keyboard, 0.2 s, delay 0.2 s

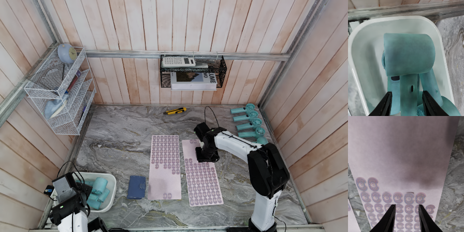R 174 854 427, -3 100 6, 100 2 8, 37. L -367 800 239, -32 85 42, 29 -33 90, 42. Camera 896, 2 76 64, 100 -3 0

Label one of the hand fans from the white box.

R> f2 x1 L> a2 f4 w2 k1 l1 x1
